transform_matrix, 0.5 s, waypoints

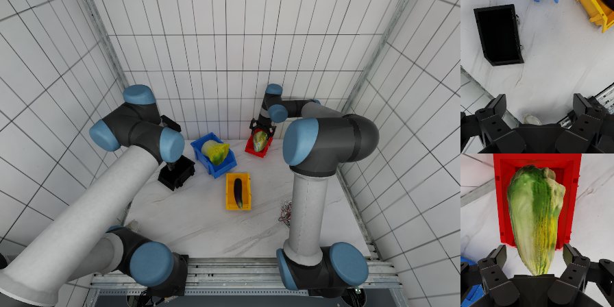R 652 -107 135, -5 13 -99, -41 -91 -10, 74. L 325 314 320, -2 2 -100, -65 -76 0, 85. Camera -133 56 898, 65 0 -76, 0 -100 -1
right matrix: 0.911 -0.409 -0.049 0.652 -0.400 -0.908 0.126 -0.107 -0.095 -0.095 -0.991 0.135; gripper: 0.074
left matrix: 0.761 -0.649 -0.020 0.325 -0.648 -0.761 0.021 0.314 -0.029 -0.003 -1.000 0.320; gripper: 0.085

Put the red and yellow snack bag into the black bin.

right matrix: 0.912 -0.409 -0.036 0.655 -0.401 -0.907 0.125 -0.110 -0.084 -0.100 -0.991 0.168
